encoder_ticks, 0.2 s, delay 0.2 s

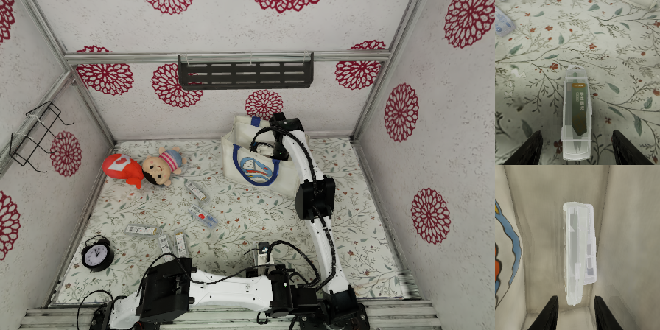R joints 12 152 157 -85 -2 -58, 528 -182 94, 21 6 -97, 93 -32 18, 36. L joints -88 129 99 -66 -43 -97, 130 -105 68, 69 8 -71, 12 -99 0, 67. Camera -128 -56 892, 63 -1 -77, -2 -100 -1
2188,3782,3838,1086,2024,1383,36,1044,3515,3179,1300,1558,941,67

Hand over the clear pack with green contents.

2187,3791,3828,1096,2018,1390,36,1046,3555,3117,1400,1560,946,68
